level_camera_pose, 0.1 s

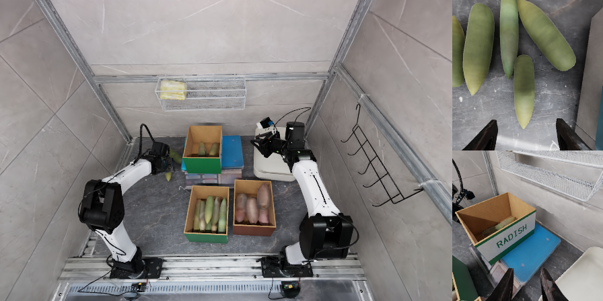R 117 590 535, -67 37 64, 69 0 73, 30. L -331 814 549, -11 87 48, 97 0 23, 64. Camera 913, -1 78 63, 100 2 0
R529647384433537564569500573030 L417703387489587548597500523064

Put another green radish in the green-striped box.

L416704388488586549597499524065
